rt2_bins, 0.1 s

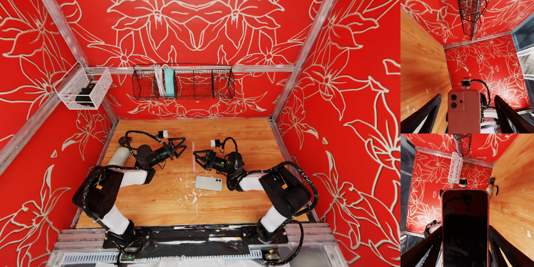R 295 -5 204, 36 93 6, 22 -2 -98, 74. L 353 56 226, 47 -88 11, -26 -1 97, 90. Camera -131 -14 866, 65 -1 -76, -2 -100 0

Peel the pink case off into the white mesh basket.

0 128 128 128 128 128 129 165 128 128 128 128 128 128 8
